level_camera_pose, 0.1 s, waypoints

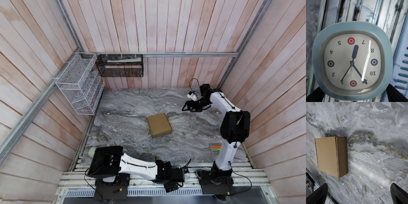R 247 741 531, -57 81 10, 80 54 25, 92. L 100 850 127, 32 94 11, 25 2 -97, 91. Camera 878, 0 77 64, 100 1 0
R562685383443581510580554525092 L525712282532594511525502403091

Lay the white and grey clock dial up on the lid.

R562685383443581510581553526092 L524715282530595509525501403091
